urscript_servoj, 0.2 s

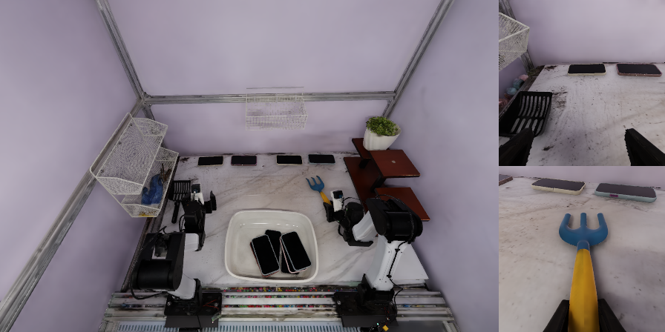R joints -3 115 26 65 -16 -7, 407 -276 15, 88 23 -41, 25 -97 0, 23. L joints -1 86 21 52 -7 2, 392 315 133, 96 11 -24, 9 -99 -6, 89. Camera -130 83 911, 66 2 -75, 0 -100 -2
servoj([-0.0522, 2.0099, 0.4505, 1.1320, -0.2875, -0.1223]) # right
rq_move(188) # right
servoj([-0.0184, 1.5053, 0.3636, 0.9091, -0.1280, 0.0403]) # left
rq_move(0) # left

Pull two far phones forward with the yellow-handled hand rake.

servoj([-0.0416, 1.6943, 0.4573, 0.7675, -0.2583, -0.1112]) # right
rq_move(255) # right
